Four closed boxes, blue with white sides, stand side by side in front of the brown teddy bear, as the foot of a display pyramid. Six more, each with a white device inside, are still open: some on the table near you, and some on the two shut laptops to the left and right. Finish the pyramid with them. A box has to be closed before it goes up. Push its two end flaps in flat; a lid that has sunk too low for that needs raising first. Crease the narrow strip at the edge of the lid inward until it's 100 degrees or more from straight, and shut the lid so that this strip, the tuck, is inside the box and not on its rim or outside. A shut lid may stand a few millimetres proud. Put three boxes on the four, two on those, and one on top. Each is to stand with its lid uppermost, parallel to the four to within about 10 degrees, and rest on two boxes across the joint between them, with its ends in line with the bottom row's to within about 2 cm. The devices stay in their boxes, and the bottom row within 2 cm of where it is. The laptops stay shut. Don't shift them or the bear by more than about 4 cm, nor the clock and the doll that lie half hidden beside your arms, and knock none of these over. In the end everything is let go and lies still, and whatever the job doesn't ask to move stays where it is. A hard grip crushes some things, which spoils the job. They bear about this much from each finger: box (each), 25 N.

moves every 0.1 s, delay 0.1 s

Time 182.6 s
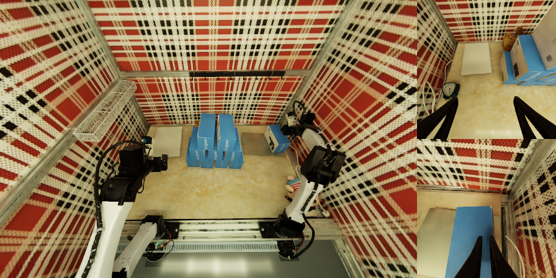C551 R631663407495568573600500507023 L439632331500562578600500500092

R487481475522500500531
R488476483530500499520
R491468492537499498531
R492461497540499497521
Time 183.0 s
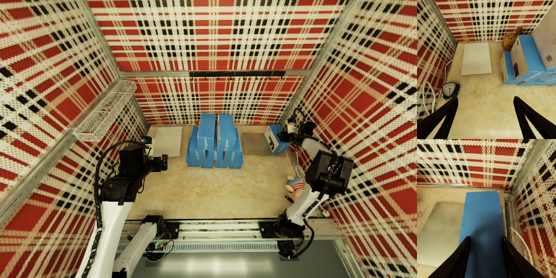C551 R627668396494559581600501506062 L439632331500562578600500500092

R496466500536499498531
R499470502530499498520
R501474503524499498511
R501477502520499498500
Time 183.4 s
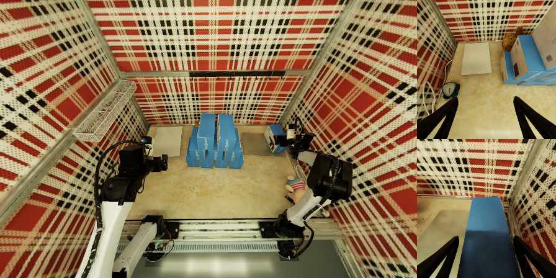C551 R626667395495538593600498506093 L439632331500562578600500500092

R500484501516499499500
R499494499513499500500
R499500498511499500500
R499502497510499500500
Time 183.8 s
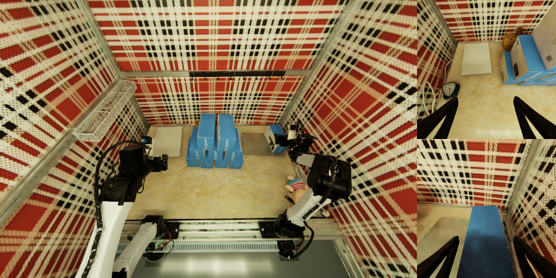C551 R626665395495527596600496506093 L439632331500562578600500500092

R499498497509499500500
R500493498507499500500
R499491498506499500500
R499492498505499500500
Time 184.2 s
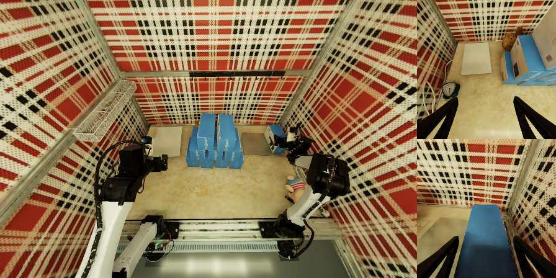C551 R626666395495523597600496506093 L439632331500562578600500500092

R499494498504499501500
R499496497
R499498497
R499499498
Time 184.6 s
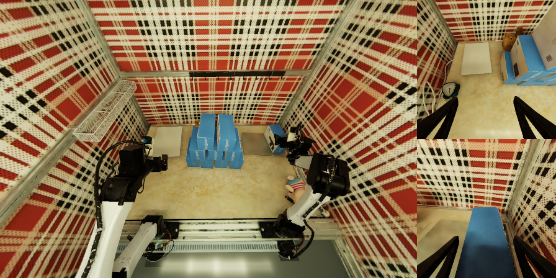C551 R626665395494520598600496507093 L439632331500562578600500500092

hold
hold
hold
hold
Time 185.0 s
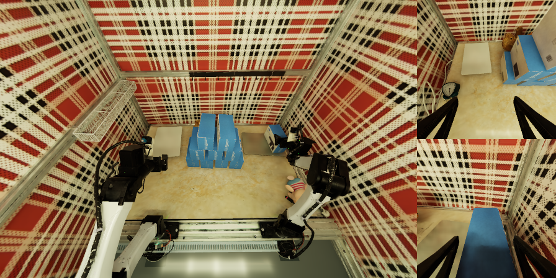C551 R626665395494519598600496507093 L439632331500562578600500500092

hold
R501502500
R502503499499501500500
R502517500496501501500
R502531500493501502500
R502542500491501503500
R502546499490501503500
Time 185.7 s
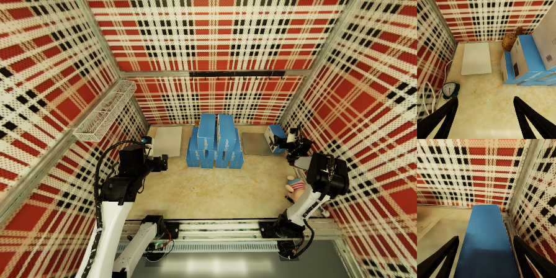C551 R626671395494523597600498507093 L439632331500562578600500500092

R502527499494501502495
R502508500498501500495
R502497500500500499493
R501497501500500499493
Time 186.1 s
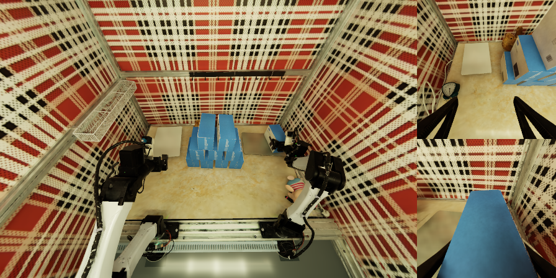C551 R626677394493527596600501507087 L439632331500562578600500500092

R500499500499500500493
R500501499498500500493
R499484497498500500493
R498467495497499500493
